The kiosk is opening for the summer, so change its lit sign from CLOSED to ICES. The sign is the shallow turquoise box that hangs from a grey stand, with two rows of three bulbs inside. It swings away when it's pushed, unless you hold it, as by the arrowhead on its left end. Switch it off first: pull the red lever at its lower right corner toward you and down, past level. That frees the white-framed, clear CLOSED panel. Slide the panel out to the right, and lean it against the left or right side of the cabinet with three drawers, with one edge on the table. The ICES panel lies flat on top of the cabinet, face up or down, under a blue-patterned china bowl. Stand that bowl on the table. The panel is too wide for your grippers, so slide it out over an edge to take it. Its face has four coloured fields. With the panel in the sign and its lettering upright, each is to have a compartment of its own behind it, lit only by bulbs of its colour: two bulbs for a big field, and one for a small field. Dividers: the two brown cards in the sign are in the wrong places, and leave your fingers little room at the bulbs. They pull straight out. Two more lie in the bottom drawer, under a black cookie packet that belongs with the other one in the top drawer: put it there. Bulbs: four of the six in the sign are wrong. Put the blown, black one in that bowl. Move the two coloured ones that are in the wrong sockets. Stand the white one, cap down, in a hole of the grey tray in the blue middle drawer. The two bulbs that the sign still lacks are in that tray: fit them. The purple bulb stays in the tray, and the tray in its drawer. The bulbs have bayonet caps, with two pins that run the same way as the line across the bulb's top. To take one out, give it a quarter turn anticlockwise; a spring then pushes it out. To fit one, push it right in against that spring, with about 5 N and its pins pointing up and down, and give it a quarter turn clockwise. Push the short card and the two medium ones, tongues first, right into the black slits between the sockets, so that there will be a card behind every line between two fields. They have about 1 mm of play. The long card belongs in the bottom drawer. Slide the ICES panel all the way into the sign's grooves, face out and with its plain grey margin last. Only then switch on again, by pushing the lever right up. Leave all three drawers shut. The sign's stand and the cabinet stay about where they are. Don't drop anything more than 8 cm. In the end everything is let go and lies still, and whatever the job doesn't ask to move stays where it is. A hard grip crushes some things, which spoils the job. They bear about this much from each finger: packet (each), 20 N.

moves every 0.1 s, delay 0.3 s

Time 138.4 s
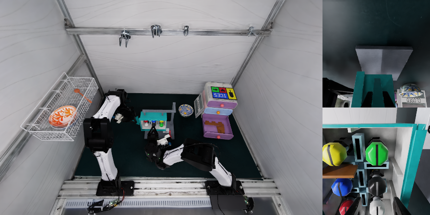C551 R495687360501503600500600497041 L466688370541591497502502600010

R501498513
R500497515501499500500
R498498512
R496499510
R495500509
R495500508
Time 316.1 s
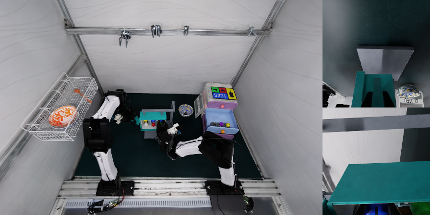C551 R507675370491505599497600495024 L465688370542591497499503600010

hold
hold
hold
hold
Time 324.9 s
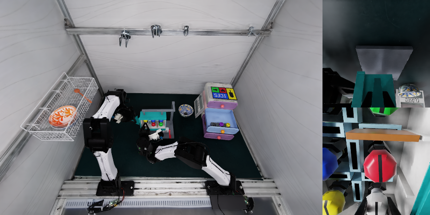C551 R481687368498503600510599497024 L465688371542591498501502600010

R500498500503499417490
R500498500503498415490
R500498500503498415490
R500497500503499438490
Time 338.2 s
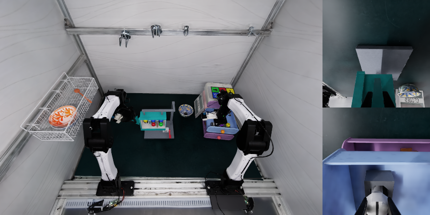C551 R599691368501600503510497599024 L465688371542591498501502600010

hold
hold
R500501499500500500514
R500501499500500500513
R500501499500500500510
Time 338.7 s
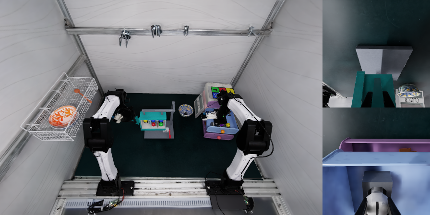C551 R599691369501600504510496599024 L465688371542591498501502600010

hold
hold
hold
R500491500
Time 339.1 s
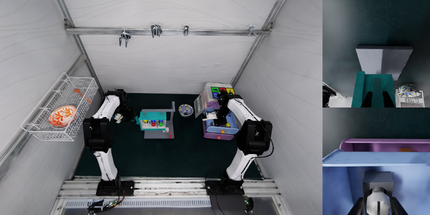C551 R599692369501600504510496599036 L465688371542591498501502600010

R500482500
R503474500
R506468500500499500500
R518477497498495500500
R528487494496490500500
R523496493495491500500
R522500494495490500500
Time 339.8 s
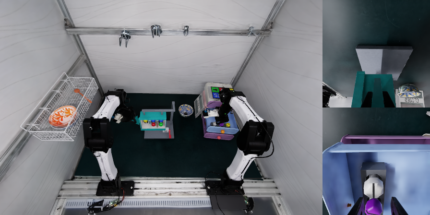C551 R601685370501600506509494599036 L465688371542591498501502600010

R519502497495489500500
R519503499496489500500
R518505500496492500500
R515508499495494500500
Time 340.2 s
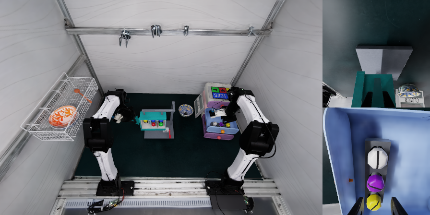C551 R609682368501600504503496600036 L465688371542591498501502600010

R511509500495495500500
R510509500495496500500
R510509501496497500500
R510509501496498500500
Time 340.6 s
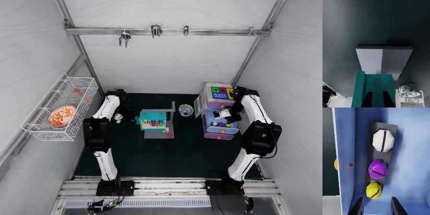C551 R615681367501600504496496600036 L465688371542591498501502600010

R510509501496499500500
R509510502496499500500
R506509502496499501500
R504509503496499500500
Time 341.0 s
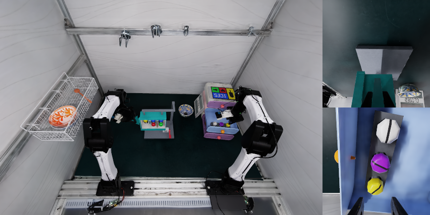C551 R618681367501600504494496600036 L465688371542591498501502600010

R502508503497499500500
R501507503497499500500
R501507503497500500500
R501507503497500500500
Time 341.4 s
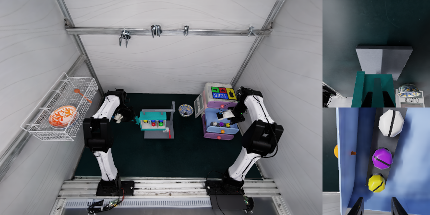C551 R619682366501600503494497600036 L465688371542591498501502600010

R501507502497500500500
R501505500
hold
hold
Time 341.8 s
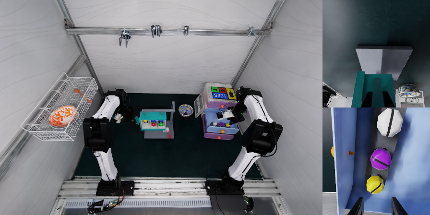C551 R620683367501600502493498600036 L465688371542591498501502600010

hold
hold
hold
hold
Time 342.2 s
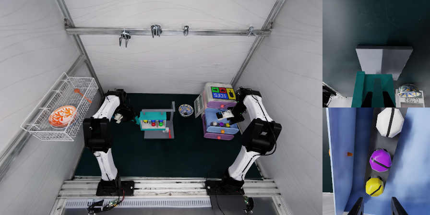C551 R620684367500600501493499600036 L465688371542591498501502600010

hold
R500506499
R499511499
R499512499
R499514499
R500512500
R500512500501500500500
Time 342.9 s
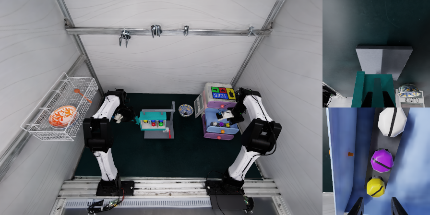C551 R620685367501600500493500600036 L465688371542591498501502600010

R500508501
R500507501
R500509501
R500510499
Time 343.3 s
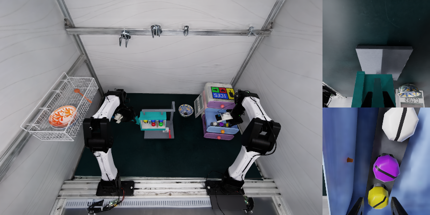C551 R620689366500600499493501600036 L465688371542591498501502600010

R500507500
R500505500
R499503501501500500491
R499503500501500501491
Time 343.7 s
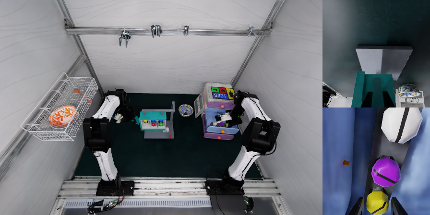C551 R620690366500600499493501600036 L465688371542591498501502600010

R499503499500500501482
R499503499500500501482
R499502499500500501484
R499502499500500501491
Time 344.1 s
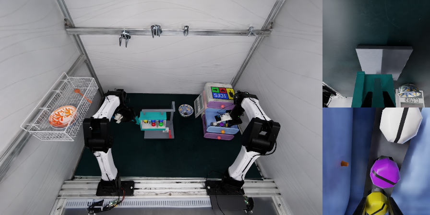C551 R620691367501600499493501600024 L465688371542591498501502600010

R499502499500500500491
R499501500501500500491
hold
hold
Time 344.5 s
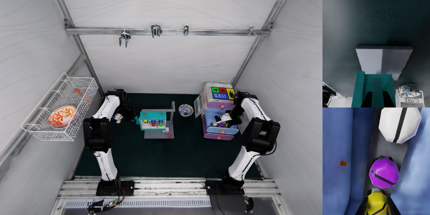C551 R620691366500600499493501600024 L465688371542591498501502600010

hold
hold
R499494500
R499488500
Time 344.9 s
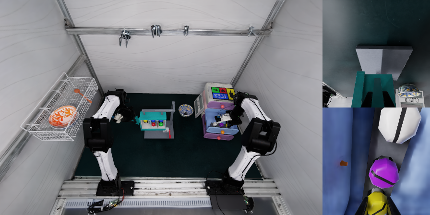C551 R620691366501600500493500600024 L465688371542591498501502600010

R500482500
R500476500
R498467497
R497461494500500501490
R487459490506502503490
R478459486512503505490
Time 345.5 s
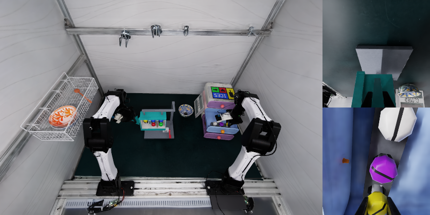C551 R620687367501600501493499600024 L465688371542591498501502600010

R467459482519505507490
R462457485525506508490
R459459491528507509490
R460461496529507510490
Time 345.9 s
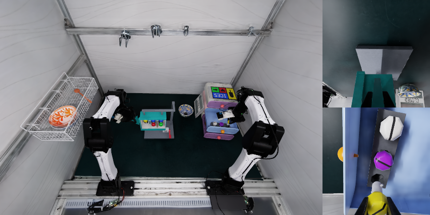C551 R617679364499600507495493600024 L465688371542591498501502600010

R461463500529508510490
R461462501530508510490
R461460501531508511490
R462459501531509511490
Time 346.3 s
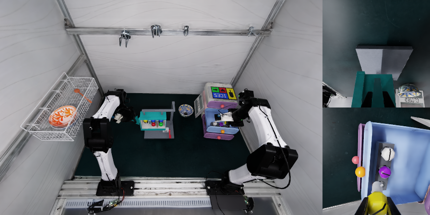C551 R605669357493595530501470595024 L465688371542591498501502600010

R463457502531509511490
R464456503531510511490
R468455503532512511490
R470453503532513511490
